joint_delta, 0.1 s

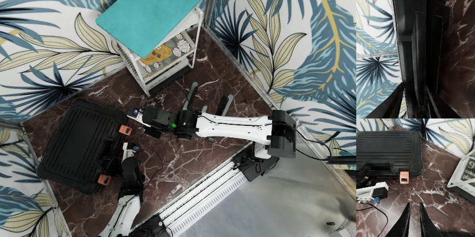R joints 44 105 81 -21 5 4, 373 39 165, 55 43 -72, 62 -79 0, 19. L joints -30 95 24 34 -52 58, 343 259 70, 81 44 -39, -33 -21 -92, 40. Camera 177 24 814, 20 -16 -97, -56 -83 2

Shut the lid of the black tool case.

R500500500500500500499 L440479496428450427499
